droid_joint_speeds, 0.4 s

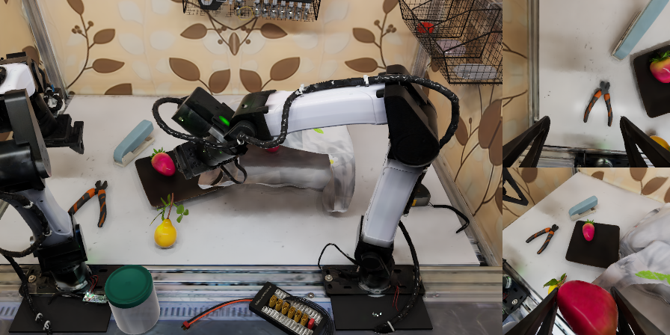R joints 74 87 68 -33 25 30, 176 59 185, 56 43 -70, 59 -81 -3, 66. L joints 20 72 60 -60 6 16, 252 381 151, 32 2 -95, 7 -100 0, 92. Camera -521 -55 756, 76 0 -65, 0 -100 0

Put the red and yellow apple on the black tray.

[-0.40, 0.77, 0.48, 0.23, -0.33, -0.32, 0.33, 0.00, 0.00, 0.00, 0.00, 0.00, 0.00, 0.00]
